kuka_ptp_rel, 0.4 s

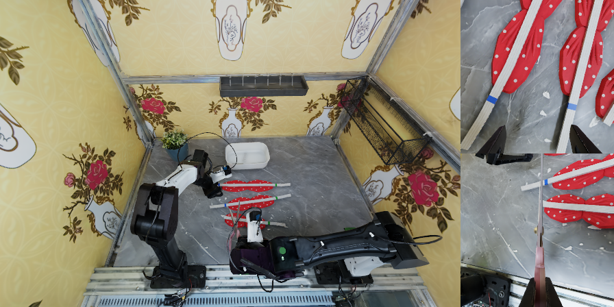R joints 92 93 69 -41 35 87, 84 70 155, 57 36 -74, 7 -91 -40, 9. L joints -11 99 64 -41 25 51, 333 162 82, 15 -46 -88, -92 -38 4, 60. Camera -124 100 851, 66 0 -75, -2 -100 -2

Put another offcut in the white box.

R: PTP_REL {A1 0.15, A2 0.04, A3 0.11, A4 -0.18, A5 0.33, A6 0.40}
R: GRIP(0.0)
L: PTP_REL {A1 2.28, A2 0.47, A3 -10.02, A4 6.27, A5 0.70, A6 8.85}
L: GRIP(60.3)
